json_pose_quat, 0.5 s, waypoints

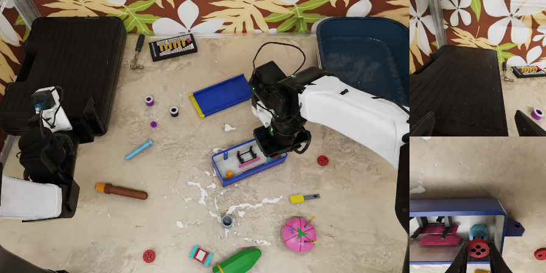R 335 -104 43, 1 1 -100, 40 -92 0, 25. L 405 365 121, 97 16 -16, 17 -98 5, 93. Camera 18 24 703, 47 5 -88, 3 -100 -4
{"right": {"position": [0.335, -0.104, 0.043], "rotation": [0.002, -0.979, -0.203, -0.003], "gripper": 0.025}, "left": {"position": [0.405, 0.365, 0.121], "rotation": [0.039, -0.758, -0.081, -0.647], "gripper": 0.093}}

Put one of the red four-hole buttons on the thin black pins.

{"right": {"position": [0.334, -0.104, 0.034], "rotation": [0.002, -0.979, -0.204, -0.001], "gripper": 0.020}, "left": {"rotation": [0.039, -0.758, -0.081, -0.646]}}
